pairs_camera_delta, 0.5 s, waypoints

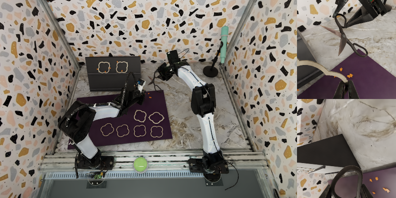R 61 -166 1066, -56 6 83, 54 78 31, 39. L -31 -44 983, 51 -38 77, 83 47 -31, 5. Camera 928, -2 -57 -82

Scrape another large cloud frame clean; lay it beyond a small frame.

R: position x=+0 y=-1 z=-1 rotation rx=+0.0 ry=+0.5 rz=+0.0 grip=-39 | L: position x=+26 y=-6 z=-5 rotation rx=+4.5 ry=-0.4 rz=+9.4 grip=-5
